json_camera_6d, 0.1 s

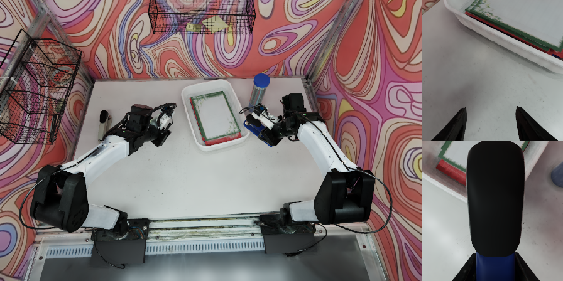R 204 -25 878, -36 12 92, 68 -65 35, 38. L -188 -45 905, 30 -17 94, 76 63 -13, 51. Camera 900, 1 -49 -87
{"right": {"position": [0.204, -0.025, 0.878], "rotation": [-0.640, -0.753, -0.154, 0.677, -0.647, 0.351], "gripper": 0.038}, "left": {"position": [-0.188, -0.045, 0.905], "rotation": [0.572, -0.758, -0.314, 0.765, 0.631, -0.130], "gripper": 0.051}}

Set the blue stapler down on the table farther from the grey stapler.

{"right": {"position": [0.250, -0.060, 0.902], "rotation": [-0.512, -0.855, -0.082, 0.804, -0.511, 0.303], "gripper": 0.020}, "left": {"position": [-0.116, -0.020, 0.899], "rotation": [0.769, -0.608, -0.198, 0.536, 0.782, -0.318], "gripper": 0.050}}
